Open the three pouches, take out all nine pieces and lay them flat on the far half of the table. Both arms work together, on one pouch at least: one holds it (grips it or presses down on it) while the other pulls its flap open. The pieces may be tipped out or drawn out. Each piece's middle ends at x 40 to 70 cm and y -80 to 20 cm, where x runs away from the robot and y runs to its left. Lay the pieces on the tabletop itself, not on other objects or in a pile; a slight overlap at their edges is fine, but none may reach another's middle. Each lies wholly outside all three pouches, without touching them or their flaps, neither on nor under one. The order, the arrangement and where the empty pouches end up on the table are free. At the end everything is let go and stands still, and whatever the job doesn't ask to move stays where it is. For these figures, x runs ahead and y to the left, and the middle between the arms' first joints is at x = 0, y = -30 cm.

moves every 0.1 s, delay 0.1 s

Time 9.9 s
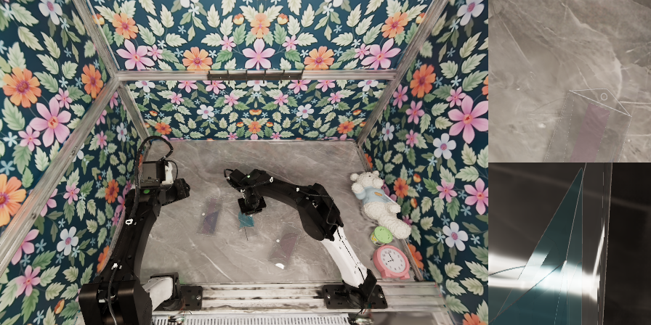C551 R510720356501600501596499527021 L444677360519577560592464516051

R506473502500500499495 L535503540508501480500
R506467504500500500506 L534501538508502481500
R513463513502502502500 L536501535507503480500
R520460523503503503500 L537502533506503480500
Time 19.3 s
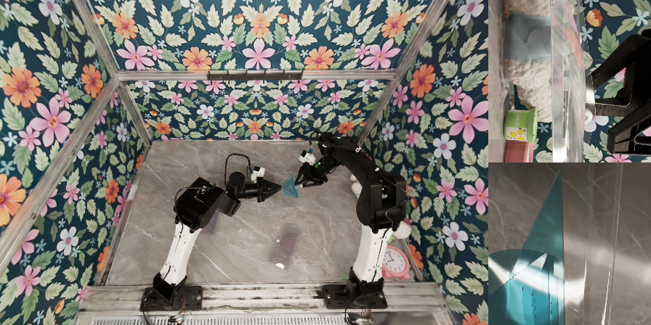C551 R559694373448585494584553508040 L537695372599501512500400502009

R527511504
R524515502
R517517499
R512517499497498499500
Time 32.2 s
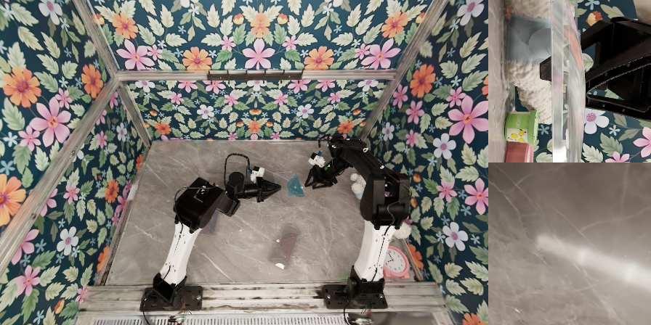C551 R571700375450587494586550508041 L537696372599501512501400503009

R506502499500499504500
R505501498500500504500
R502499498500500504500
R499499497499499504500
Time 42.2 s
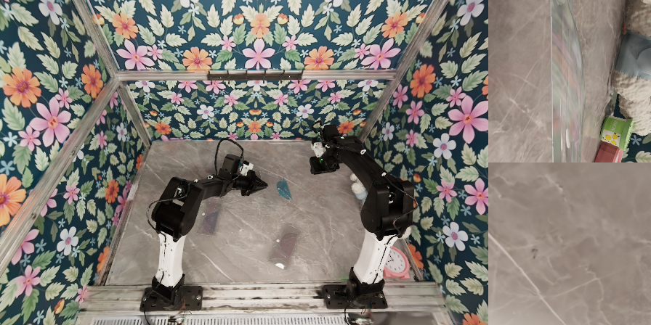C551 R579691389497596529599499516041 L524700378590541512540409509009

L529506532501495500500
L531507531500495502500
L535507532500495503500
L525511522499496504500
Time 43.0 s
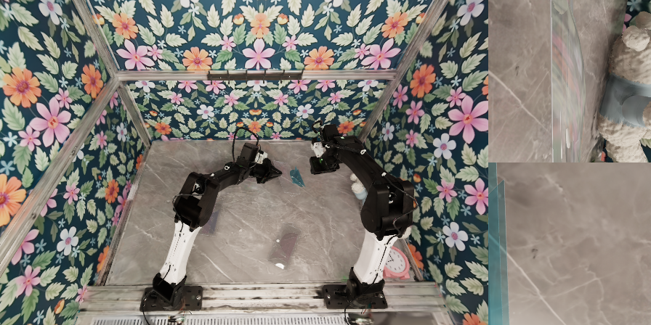C551 R579691389497596529599499516041 L540698391589544515543410509009

L514520504496497516500
L509521504496497518500
L505521505496497517500
L503520504496497519500
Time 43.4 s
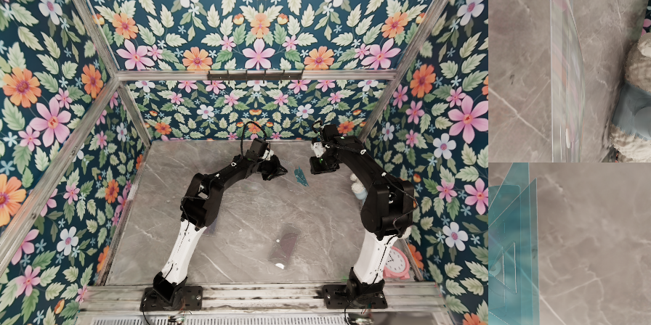C551 R579691389497596529599499516041 L546697392584553514552415510009

L503521502495497521500
L503522501496497521500
L502524498495498520500
L497527496495498516500
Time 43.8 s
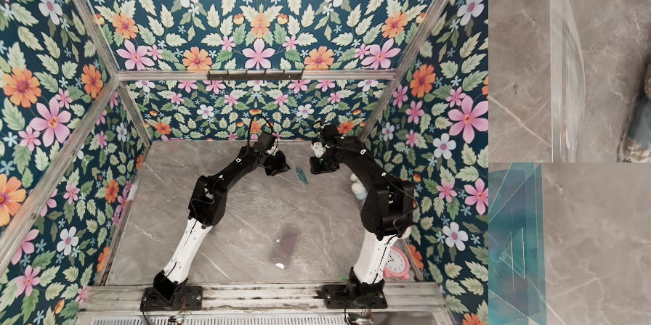C551 R579691389497596529599499516041 L548694394576564514563423511009

L495529497495498512500
L493529497496498510500
L497524500498498507500
L499519503500498505500
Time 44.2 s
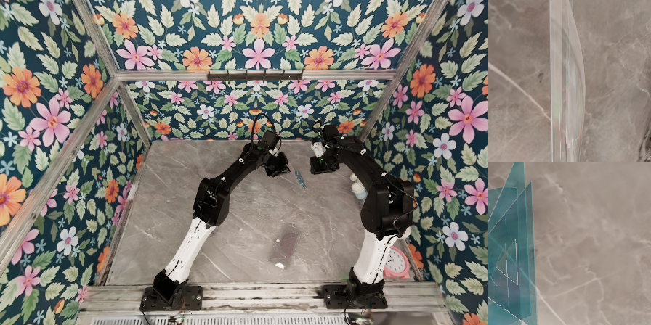C551 R579691389497596529599499516041 L548696392570570511569429514009

L500517504501498504500
L501514504500499503500
L502510503
L502504501
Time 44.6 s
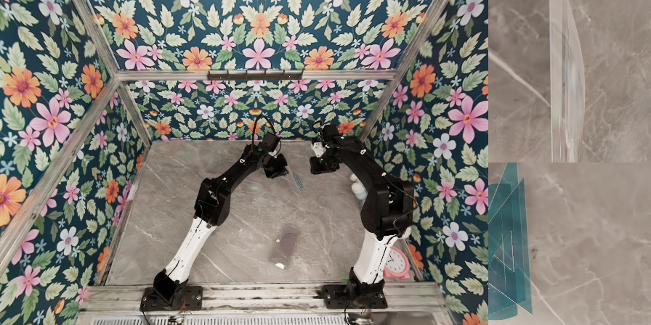C551 R579691389497596529599499516041 L547701393568573512571431515009

L501499499
L501496499
L500496499
L500496499
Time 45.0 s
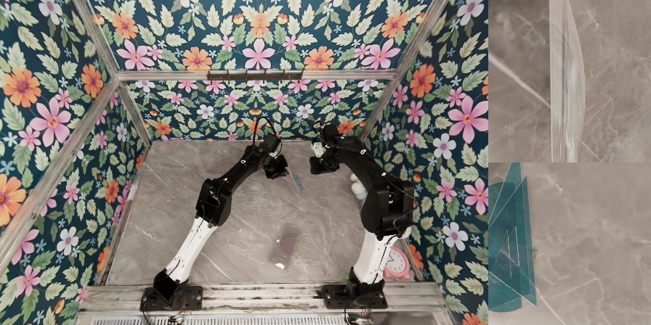C551 R579691389497596529599499516041 L547702393567573512572432515009

L500496500
L500496500
L500496500
L500496500
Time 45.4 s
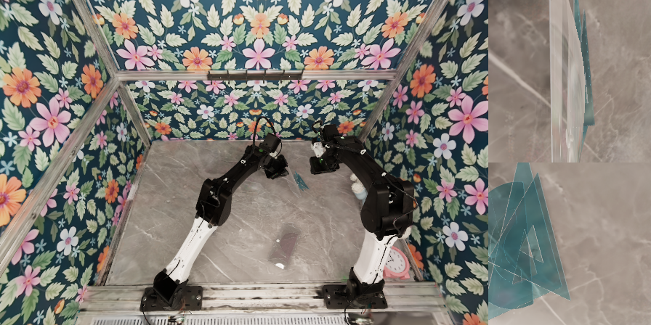C551 R579691389497596529599499516041 L547702393567574511572432516009

L500496500
L500496500
L500496500
L500496500
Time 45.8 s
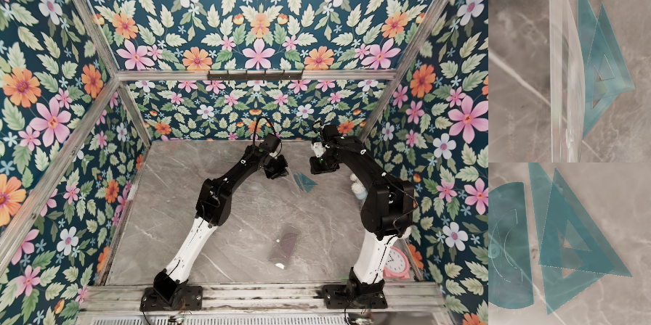C551 R579691389497596529599499516041 L547702393567574511572432516009

L500496500
L496496499
L492497498501500498500
L486497496501500497500
L482493497503500495500
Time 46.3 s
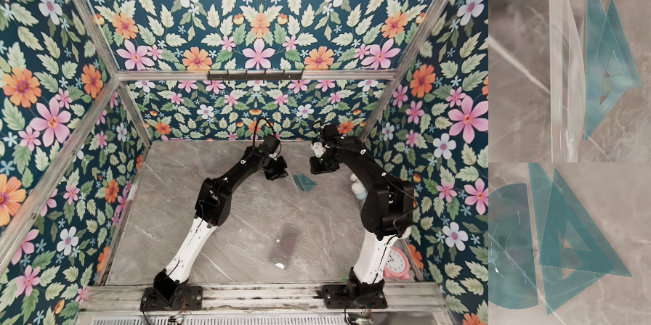C551 R579691389497596529599499516041 L546703392567574510572433516009

L477492500503499494500
L474491504504499493500
L474487505505499493500
L477485504505500492500
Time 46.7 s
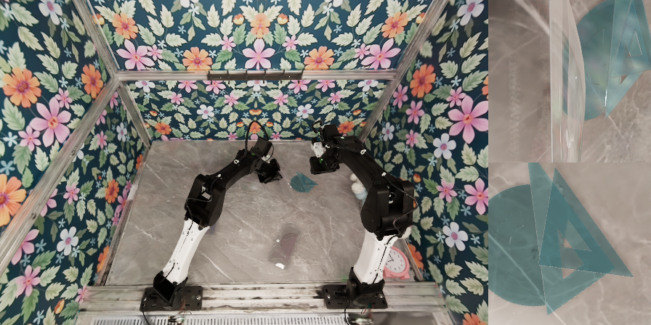C551 R579691389497596529599499516041 L539704389569572510570431517009

L482483502505501492500
L486483502505501492500
L490486501504501494500
L491489501503501495500
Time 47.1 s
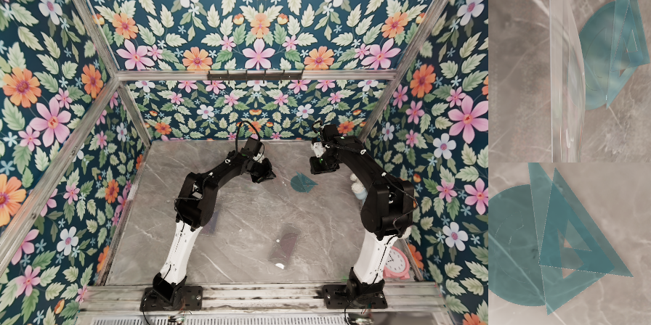C551 R579691389497596529599499516041 L533701389572568512566427516009

L492491501503500496500
L490492500502500496500
L489491500502500496500
L489490501503500496500
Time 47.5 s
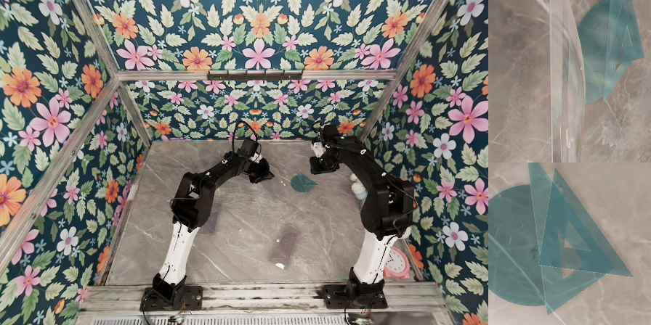C551 R579691389497596529599499516041 L530700388574566512564425515009

L491490501503500496500
L494492501502500497500
L497493501502500497500
L498494501
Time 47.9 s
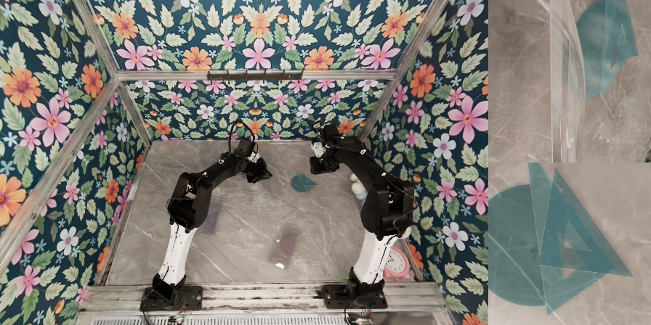C551 R579691389497596529599499516041 L529699388576564512563423514009

L497495501
L497495501
L497495501
L498496502
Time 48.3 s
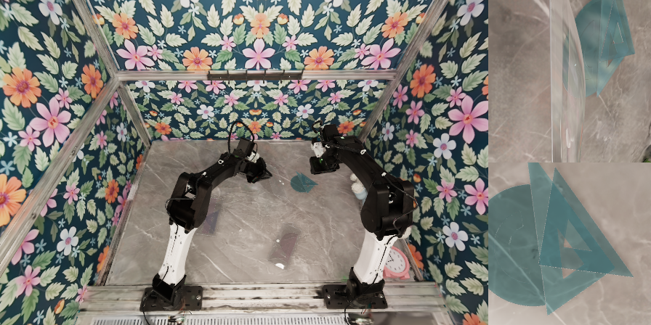C551 R579691389497596529599499516041 L528698388576563513562423514009

hold
hold
hold
hold
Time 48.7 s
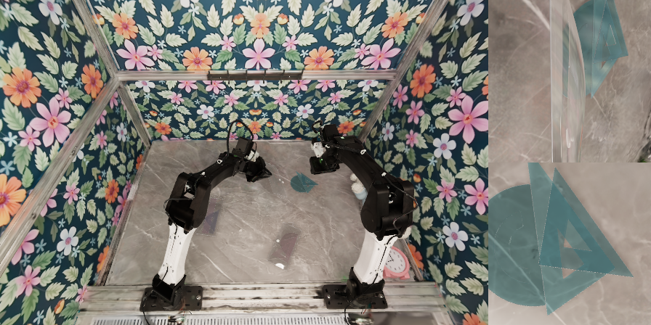C551 R579691389497596529599499516041 L528697389577562514561422513009

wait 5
R497512505500503500500 L493502490
R495524510499505499500 L486502481500501499500
R494537514498508499500 L479501472500501498500
R492545515497509498500 L477494473503502496500
R492545516498510497500 L477491474505502495500
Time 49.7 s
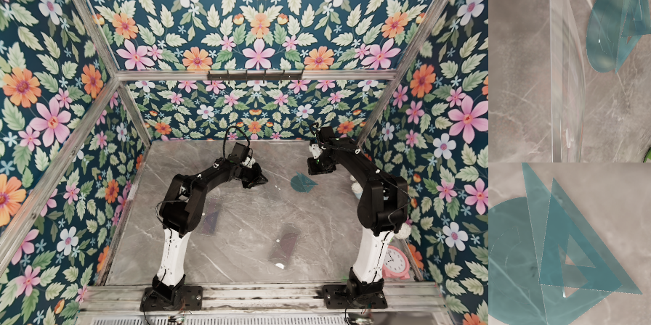C551 R578698392498596528599499512041 L522700381577563511562423516009

R494532512500509498500 L485492482505502495500
R495528512501509498500 L485494480504503495500
R496527513501509498500 L483497477504503496500
R496533514500509497500 L478499469503503496500
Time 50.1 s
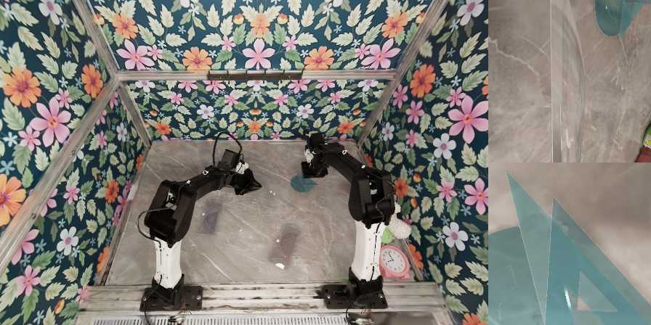C551 R575710395501597525600498505041 L515698373579560512559420514009

R497526510500507497500 L485497479503502497500
R498515508501505498500 L486495480504503496500
R499505507503503499500 L484497478504503496500
R499504507503502499500 L476501469502503496500
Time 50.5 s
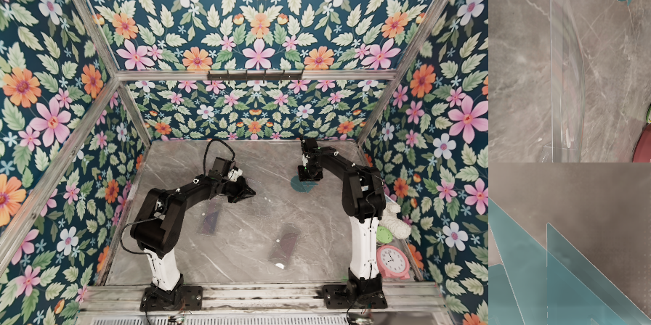C551 R574719397504597522600496500041 L509698364581558512556418512009

R500505505502502499500 L483500478502503497500
R500508502 L485498479502503496500
R501511501 L484499475502504496500
R501513499 L477502466501504496500
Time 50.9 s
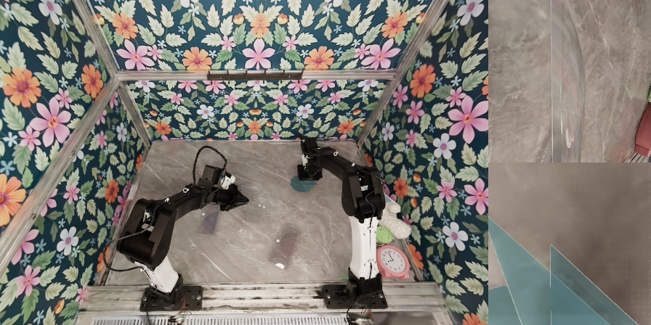C551 R574719399503597525600497499041 L502697356583555512554416511009

R501512498 L484500476501503497500
R502513496 L485505477501503497500
R502513496 L484511474500504497500
R502512495 L487522477499503498500
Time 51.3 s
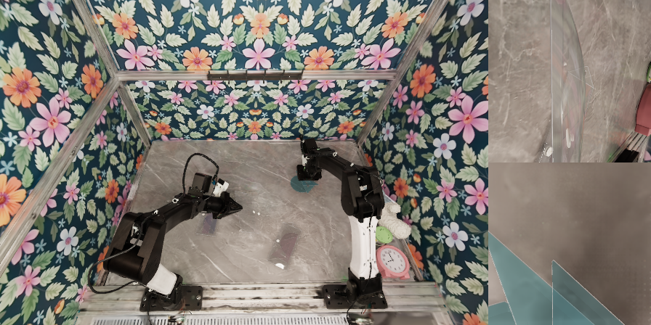C551 R574721400503596526600497499041 L495697348585552512551414509009

R502511495498501498500 L494524487500503499500
R502509495498501498500 L501521496501503499500
R502508495498501498500 L502520501
R502508495499501498495 L502518500
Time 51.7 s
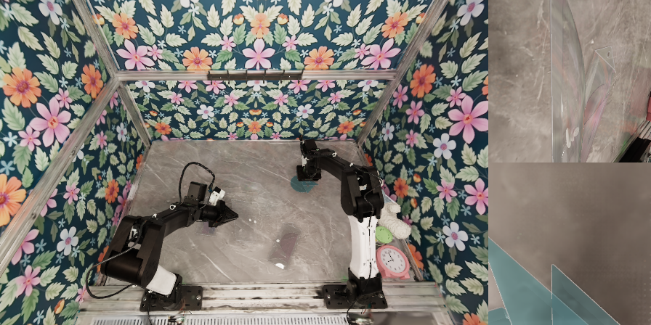C551 R574722400503597526600497499041 L492703343585551511550414508009

R502507495499501498495 L502516499
R501507495499501500492 L501511499499501499540
R500506496498500502492 L501510499498501500540
R499505495498500503492 L501509498498501500540
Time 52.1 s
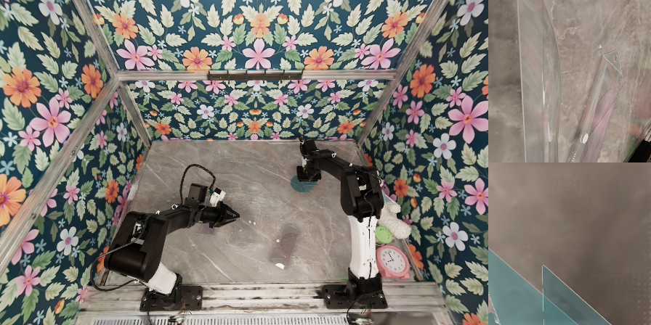C551 R574723400505596527600496498032 L492705344586550512550414506036

R499505494498500503492 L501509498497501500523
R498505494497500503492 L496507497497501500514
R499505493497500503492 L491504496496501500500
R500504493497500502492 L483497495496501500500
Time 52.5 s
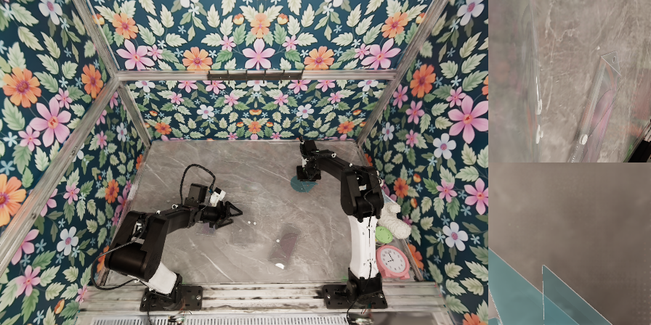C551 R574723400504596527600497498020 L492705344586550512549413506070

R500504493497499501492 L477490493497501501500
R500495493497499501493 L479474493
R501487493497500500494 L482459494500503500500
R501478494498500500495 L489458493499504499500
